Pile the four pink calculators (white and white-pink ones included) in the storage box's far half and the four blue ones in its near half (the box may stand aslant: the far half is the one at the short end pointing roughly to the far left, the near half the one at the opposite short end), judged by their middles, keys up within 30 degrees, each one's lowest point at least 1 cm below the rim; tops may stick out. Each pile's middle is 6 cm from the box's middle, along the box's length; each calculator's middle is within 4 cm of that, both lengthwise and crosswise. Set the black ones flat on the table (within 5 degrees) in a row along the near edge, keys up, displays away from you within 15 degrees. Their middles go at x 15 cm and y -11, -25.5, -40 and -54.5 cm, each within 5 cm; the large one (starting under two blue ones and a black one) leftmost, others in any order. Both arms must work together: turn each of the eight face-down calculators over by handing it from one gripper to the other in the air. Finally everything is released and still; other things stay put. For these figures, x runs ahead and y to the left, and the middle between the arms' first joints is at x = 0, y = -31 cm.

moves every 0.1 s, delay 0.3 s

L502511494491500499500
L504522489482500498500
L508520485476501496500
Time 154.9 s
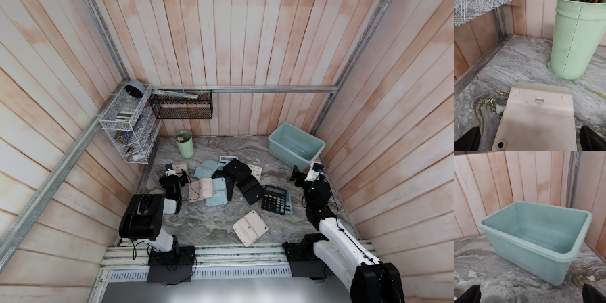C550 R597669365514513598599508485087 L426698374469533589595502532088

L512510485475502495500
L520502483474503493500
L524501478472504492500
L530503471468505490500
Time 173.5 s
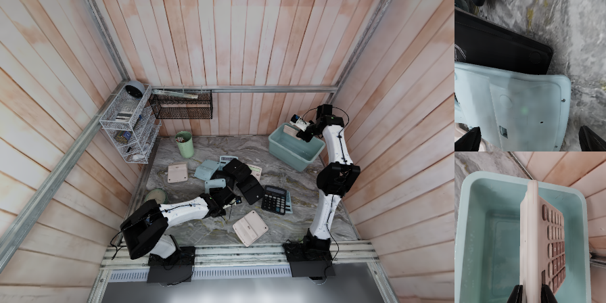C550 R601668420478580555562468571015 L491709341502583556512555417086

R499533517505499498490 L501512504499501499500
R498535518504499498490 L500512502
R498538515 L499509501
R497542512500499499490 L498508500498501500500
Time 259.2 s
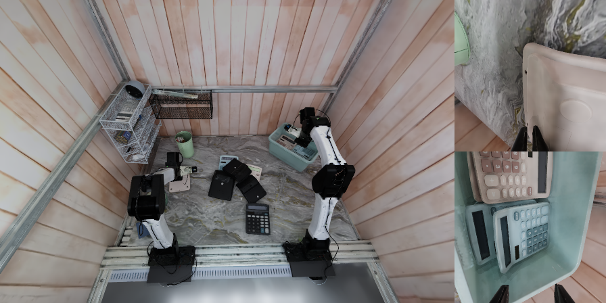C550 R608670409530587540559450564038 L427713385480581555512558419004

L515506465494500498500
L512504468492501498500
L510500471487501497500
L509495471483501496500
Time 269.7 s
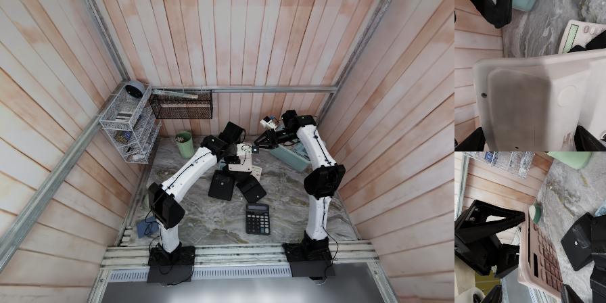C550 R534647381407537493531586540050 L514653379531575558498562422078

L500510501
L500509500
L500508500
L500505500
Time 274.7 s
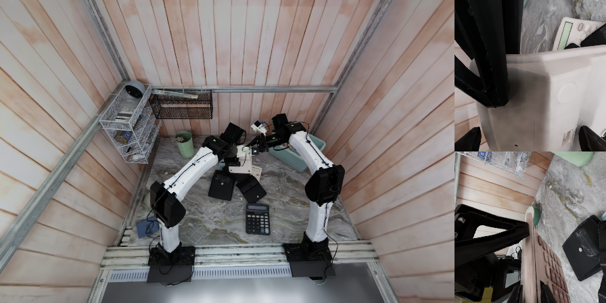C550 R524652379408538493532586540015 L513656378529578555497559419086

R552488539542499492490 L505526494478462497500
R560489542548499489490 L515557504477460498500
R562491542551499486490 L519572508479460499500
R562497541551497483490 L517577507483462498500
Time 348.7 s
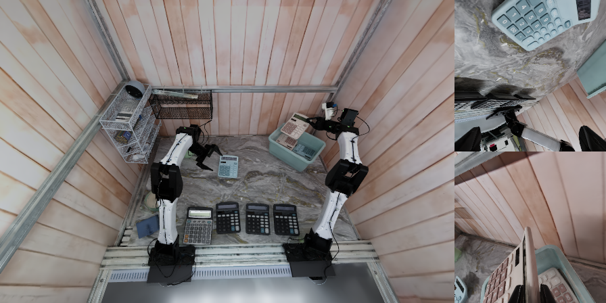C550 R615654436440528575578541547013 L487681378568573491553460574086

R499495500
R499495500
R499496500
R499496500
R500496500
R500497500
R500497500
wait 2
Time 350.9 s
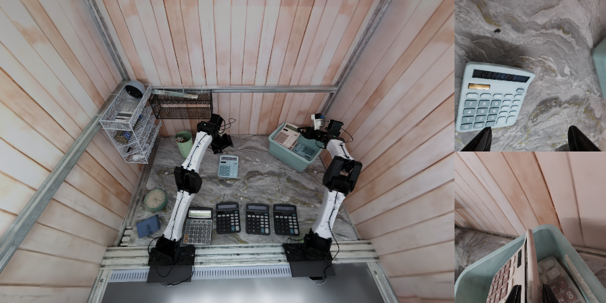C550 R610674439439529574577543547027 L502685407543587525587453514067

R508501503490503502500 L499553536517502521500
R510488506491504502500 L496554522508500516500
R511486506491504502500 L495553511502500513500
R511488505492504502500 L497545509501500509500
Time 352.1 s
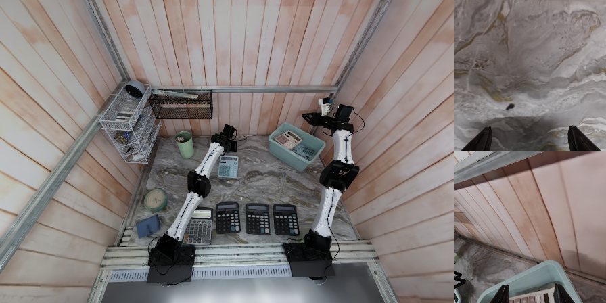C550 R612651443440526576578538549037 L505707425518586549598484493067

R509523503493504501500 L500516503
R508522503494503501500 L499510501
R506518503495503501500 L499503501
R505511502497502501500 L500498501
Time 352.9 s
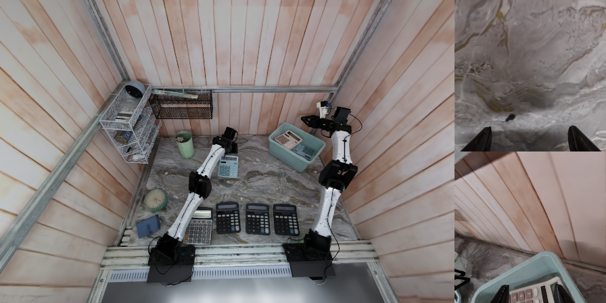C550 R613658444441530575578543545037 L505712427515585550599487492067

R500493500 L500497499
R500493500 L500497499
R500494500 L499497499
R500494499 L499497499
R500494499 L500497499
R499495499
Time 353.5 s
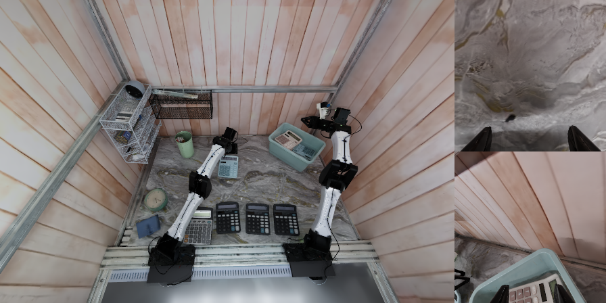C550 R614660444441531575579544543037 L505713427515585550599487492067

R499496499
R499496499
R498496499
R499496499
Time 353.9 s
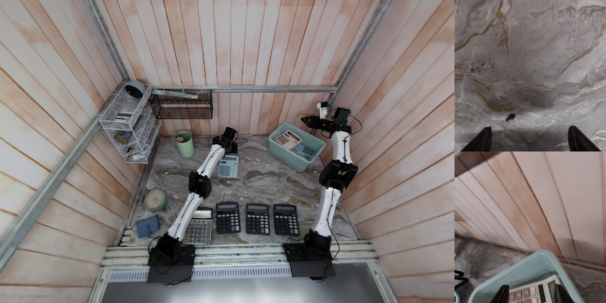C550 R614659444442530575579543544037 L505712426515585550599487492067

R499496499
R499496499
R499496499
R499496499
R499496499
R499496499
R499496499
R499497499
R499499499
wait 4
L501498502502500499500
L502496503504500498500
L502498501501498499500
L501498501
L502499501
R500503500 L502499501
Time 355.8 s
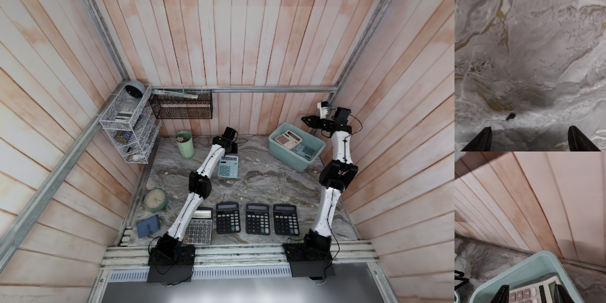C550 R614658444441530575579543544037 L505712426515585550599487492067

R500503500 L502499501
R500502500 L502499501
L502499501
L502499501
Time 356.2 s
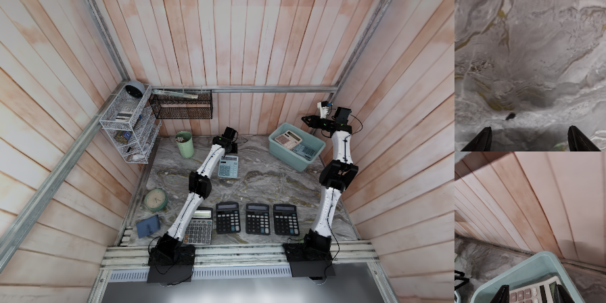C550 R614658444441530575579543544037 L505712426515585550599487493067

L501499501
hold
hold
hold
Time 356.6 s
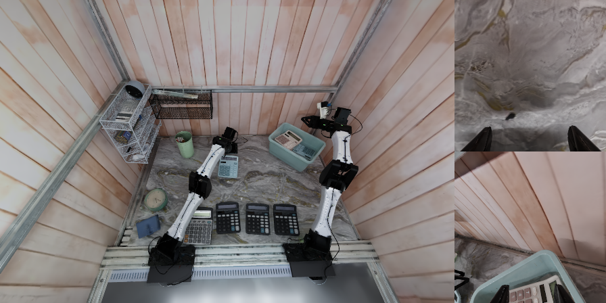C550 R614658444441530575579543544037 L505712426515585550599486494067

hold
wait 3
L500502500
L500502500
L500502500
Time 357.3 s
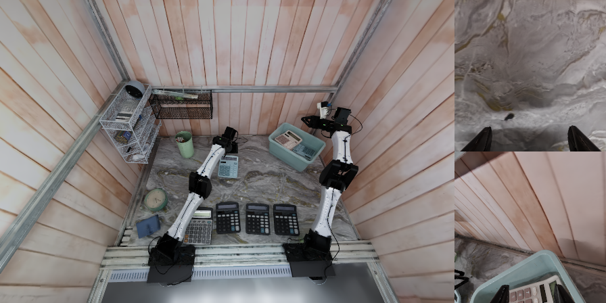C550 R614658444441530575579543544037 L505711427515585551599486494067

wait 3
L500502500
hold
L500502499
L500502499
L500502499
L500502499
L500502499
L500502500
L501502501
L501503501499501501500
L500501500
L500487500
L500478497503501498500
L498483494
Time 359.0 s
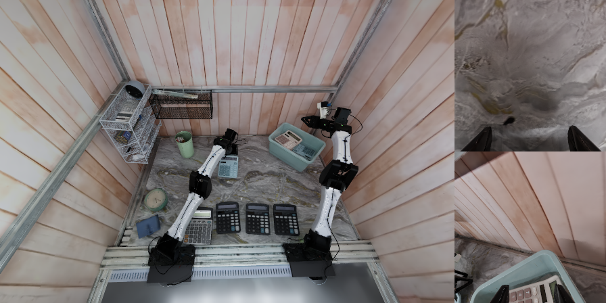C550 R614658444441530575579543544037 L505717426513587548599488494067

L496501488
L495508486496501501500
L496506489
L497504491
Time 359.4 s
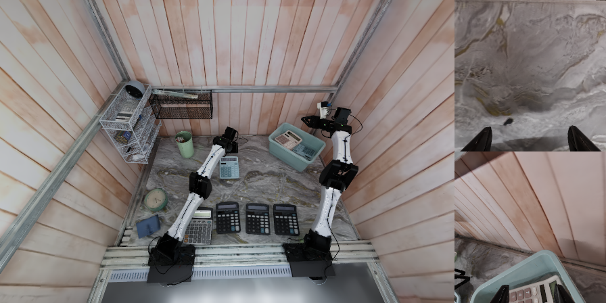C550 R614658444441530575579543544037 L505712427515584552599487493067

L498503492
L498503493
L499502495
L499501496
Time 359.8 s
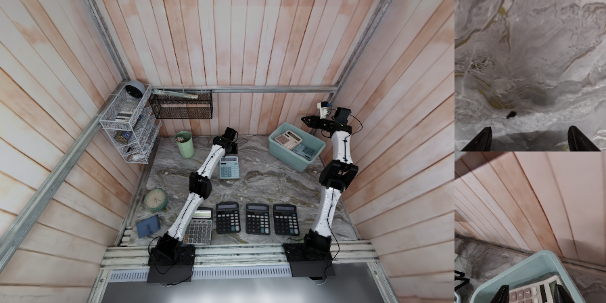C550 R614658444441530575579543544037 L505713426514586549599488494067

L499501496
L499500497
L499500497
L499500497
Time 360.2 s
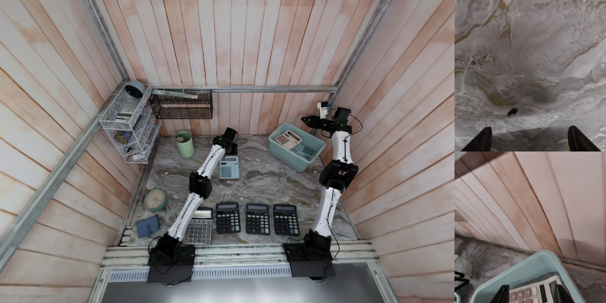C550 R614658444441530575579543544037 L504713425513587548599488494067

L499500497
L498500498
L498500498
L498500498
L498500498
L498500497
L500500500500500500500
L501499500500499500500
L503499500500498500500
L505498499500496500500
L507494498500495499500
L508481499503493498500
L507476497503492498500
L507477494503490498500
L505477489503489498500
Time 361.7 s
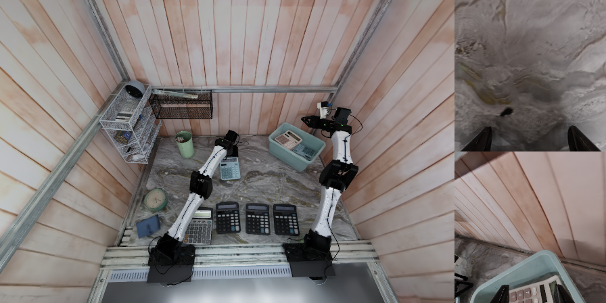C550 R614658444441530575579543544037 L506719423511589545599489496067

L503477484503488498500
L498488479502488499500
L491506472499487501500
L485510468500487501500
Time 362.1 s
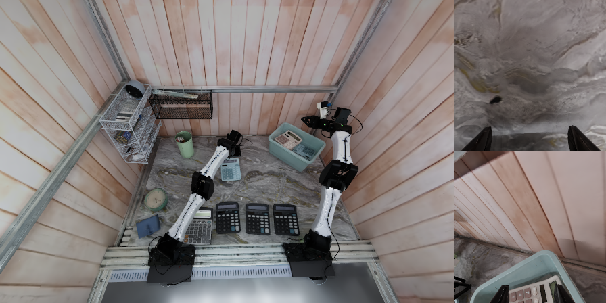C550 R614658444441530575579543544037 L510714422510587548599487503067

L482508466503487500500
L480508459505487499500
L478510448505486499500
L476511439506485498500
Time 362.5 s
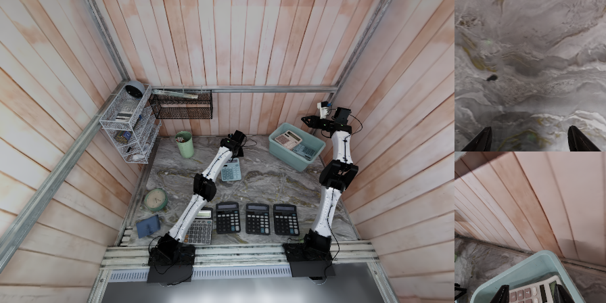C550 R614658444441530575579543544037 L511712417506588547599487511067

L475512431507485497500
L476512427508486496500
L475512424510486495500
L474512422510486495500
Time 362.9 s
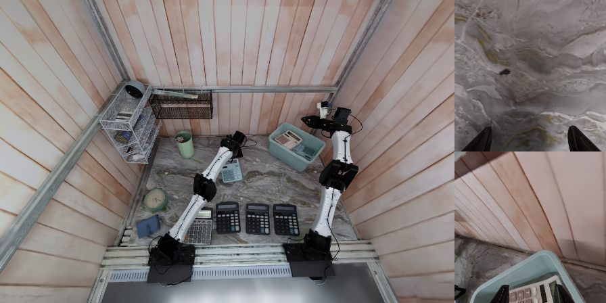C550 R614658444441530575579543544037 L509713415501589545598490517067

L474512422511486494500
L474512422511487494500
L474512423511487494500
L474512423511487494500
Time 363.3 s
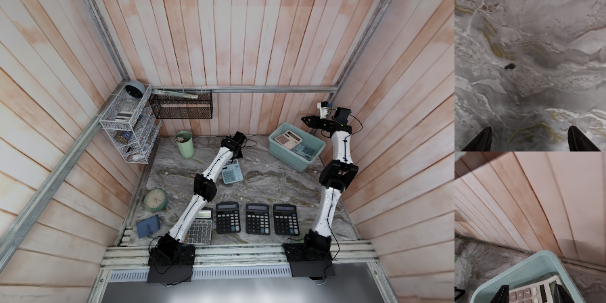C550 R614658444441530575579543544037 L508713414499590543598492519067

L474512423511487494500
L474512423511487494500
L474512423511487494500
L474512423511487494500
L474512423511487494500
L474512423511487494500
L474512423511486494500
L474512423511486494500
L473512423511486494500
L473512423511486494500
L473512424511486494500
L502493503500500500500
L503488506
L502480505
L504471508505500497500
L498469504505499498500
L493467499504499499500
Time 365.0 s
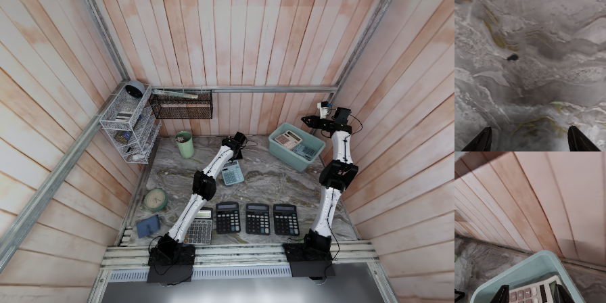C550 R614658444441530575579543544037 L508714412498592539598494519067

L490467482497511498500
L489468467490524497500
L489462471491535489491
L496453490497540480491
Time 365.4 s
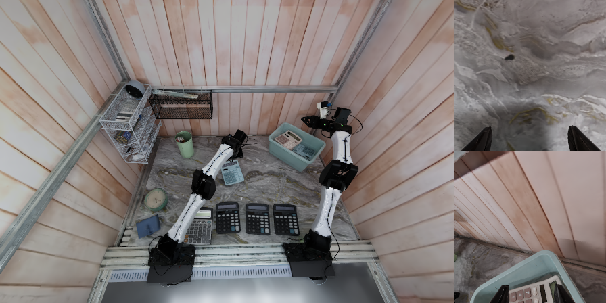C550 R614658444441530575579543544037 L509709410500592539598493517067

L486463501502541476491
L480472504505541474495
L475482503508537474500
L475482506512532474500
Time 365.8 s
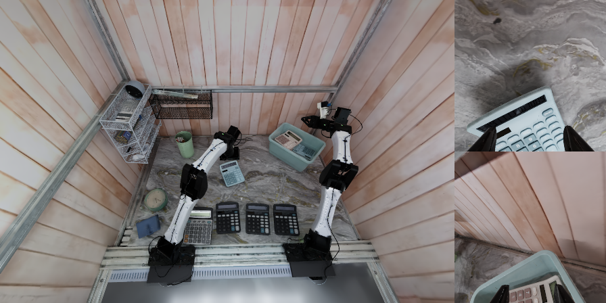C550 R614658444441530575579543544037 L506697399519595525598484488057

L476489505511522480500
L477493504509514485500
L485494505507508490500
L491493505506505493500
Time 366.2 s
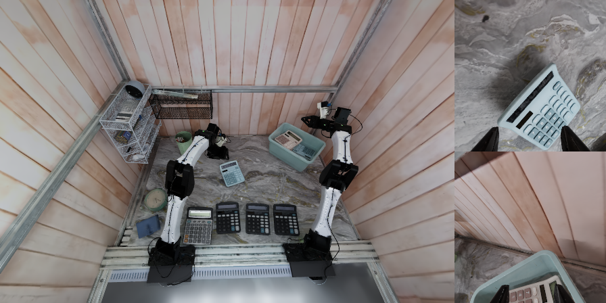C550 R614658444441530575579543544037 L495696398545588513584463461054

L496490507506503495500
L497490507506501496500
L496490508506500497500
L495491508505500497500
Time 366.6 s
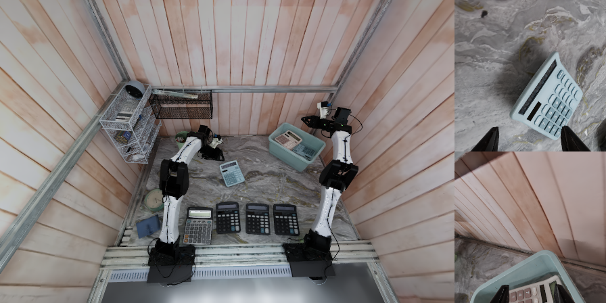C550 R614658444441530575579543544037 L490697397553584510578456455054

L495490509505500497500
L495490509505500497500
L496491508505500498500
L497492506504500499500
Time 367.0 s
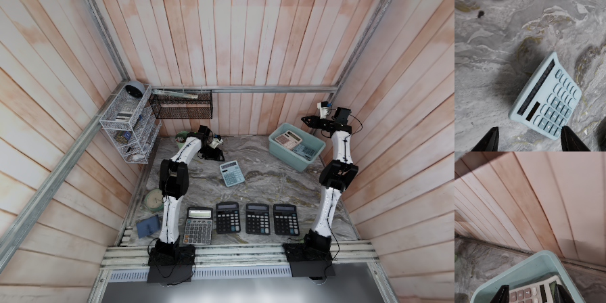C550 R614658444441530575579543544037 L491697396554583510577456454054

L500495503
hold
hold
hold
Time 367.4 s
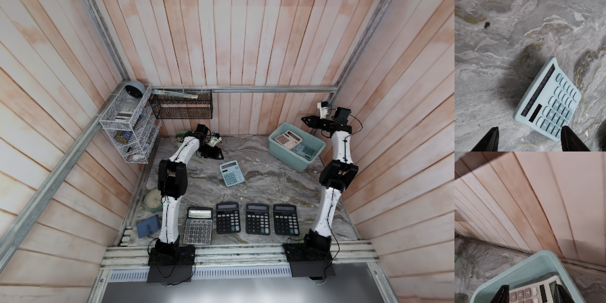C550 R614658444441530575579543544037 L489695398556582514576457452054

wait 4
L509499504506505487500
L517497508513510474500
L512507502514512463500
L503512499515513457500
L494520497512510460500
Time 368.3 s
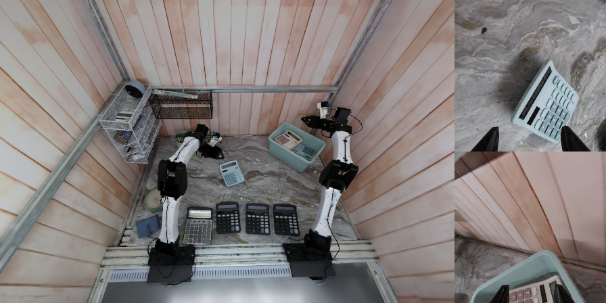C550 R614658444441530575579543544037 L491695399560578515573454449054

L491524496509508464500
L499525499506505474500
L506533498500503482500
L515529497497502489500
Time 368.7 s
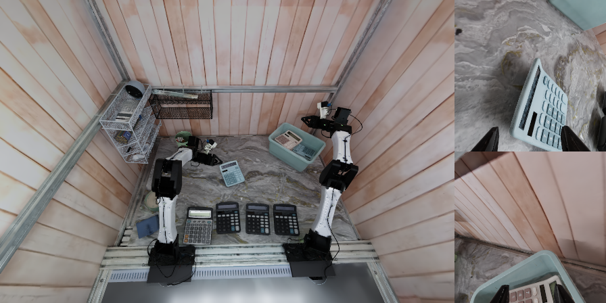C550 R614658444441530575579543544037 L489703396585551515549436441054

L520521498497501494500
L522516496497502496500
L523517493496503497500
L516520492495502498460
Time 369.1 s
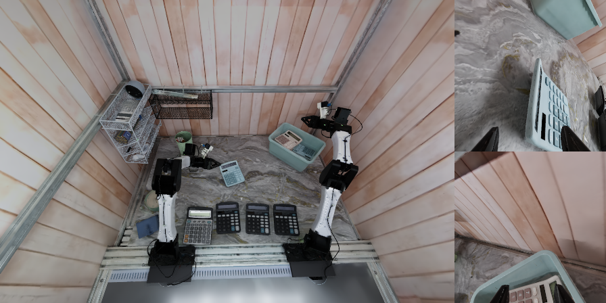C550 R614658444441530575579543544038 L489709397592536516537431438054

L510522492494501499460
L505522492493501500478
L504521492493501500500
L504519492493501500500
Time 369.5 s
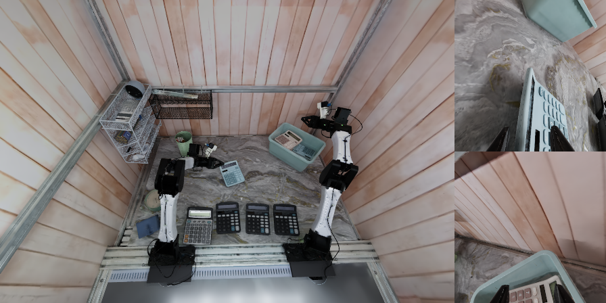C550 R614658444441530575579543544038 L494708397593533515534431436025

L504518491493501500500
L505511491492501500494
L505505490491501500494
L505494490491501500491
L505482490492501500495
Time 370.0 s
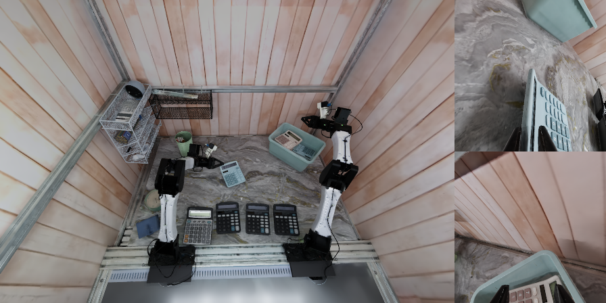C550 R614658444441530575579543544038 L494708397593533515534431436012

L506474493495501500500
L506469497499501499500
L506476499
L505486498
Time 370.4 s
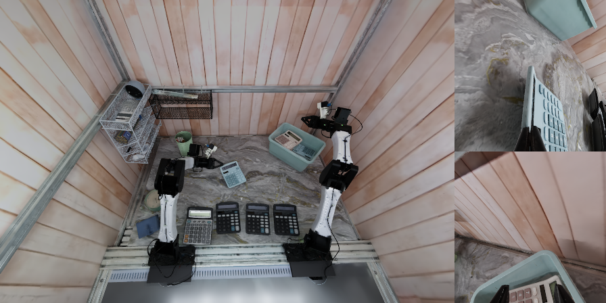C550 R614658444441530575579543544038 L494707396593534513535428440000

L504495497
L504497497
L504497497
L504497498
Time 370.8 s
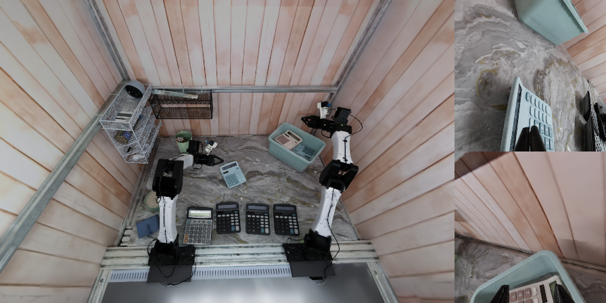C550 R614658444441530575579543544038 L495701396593533513534429439000

L504497498
L504497498
L504497498
L503498498
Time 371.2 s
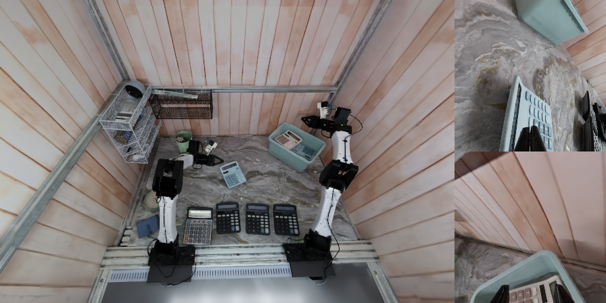C550 R614658444441530575579543544038 L495701396593534513534428440000

L502498499
hold
hold
hold
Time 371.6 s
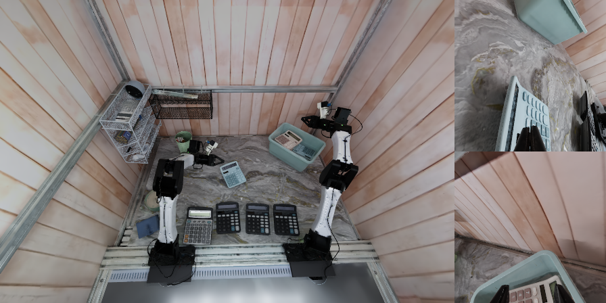C550 R614658444441530575579543544038 L496700395593533512534427440000

hold
L495501496501499503514
L491504493501499505507
L483505490501497508519
L475510488500496510513
L472516490500494510527
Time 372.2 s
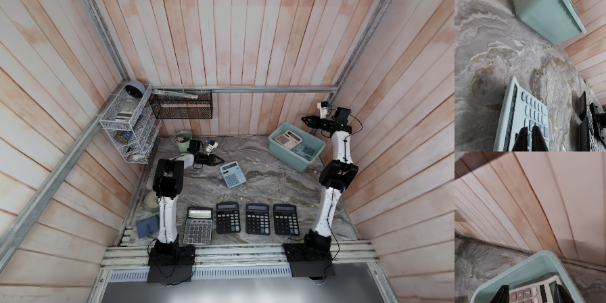C550 R614658444441530575579543544038 L496700395594533512533427440006

L469520494500493510518
L475528498501493508512
L483534501501494507500
L493537503500496505500
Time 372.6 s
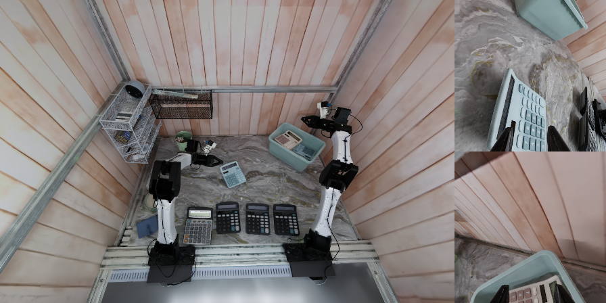C550 R614658444441530575579543544038 L492698392592538514538430440034

L499538505500496504500
L506537506499496503500
L510541504496496503500
L515538502495498504500
